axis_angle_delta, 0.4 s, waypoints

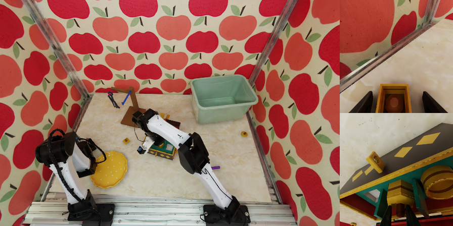R 327 6 87, 11 -20 -97, 73 68 -6, 21. L 351 472 17, 71 61 -35, 65 -76 1, 67. Camera -87 -64 885, 61 2 -79, 1 -100 -1

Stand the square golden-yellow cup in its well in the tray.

right position: -0.8 0.2 3.1; rotation: 0.97 -0.23 -0.01 0.9; gripper: 2.1
left position: -0.2 0.2 0.6; rotation: 0.74 -0.68 0.00 1.7; gripper: 6.8
